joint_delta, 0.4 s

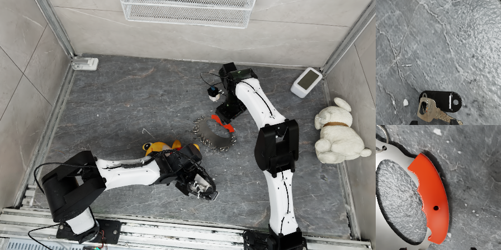R joints 21 138 124 -77 0 -25, 438 -144 61, -1 -1 -100, 71 -71 0, 52. L joints -55 101 53 -10 22 64, 173 -61 46, -5 -61 -79, -83 47 -31, 28. Camera -47 -12 924, 46 2 -89, 8 -100 1

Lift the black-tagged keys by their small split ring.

R500500500500500500499 L501500496520483498499
